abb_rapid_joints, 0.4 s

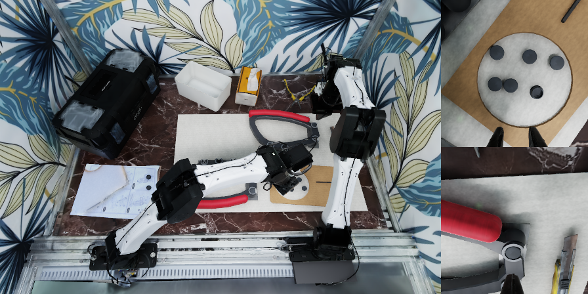R joints -9 136 128 -81 0 -6, 456 -380 84, -2 0 -100, -6 -100 0, 0. L joints -70 136 118 -48 -4 -10, 212 -213 68, 19 -34 -92, -85 -52 2, 24. Camera -114 6 887, 49 -1 -87, -4 -100 -1
T_ROB_R: MoveAbsJ [-9.4,136.2,127.7,-81.3,-0.2,-6.0], vmax, fine, tool0;
T_ROB_R: g_MoveTo 0.0;
T_ROB_L: MoveAbsJ [-70.1,136.0,117.8,-48.0,-4.4,-10.1], vmax, fine, tool0;
T_ROB_L: g_MoveTo 24.1;

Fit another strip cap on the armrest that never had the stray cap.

T_ROB_L: MoveAbsJ [-70.9,143.2,117.5,-25.5,-7.9,-8.7], vmax, fine, tool0;
T_ROB_L: g_MoveTo 23.8;
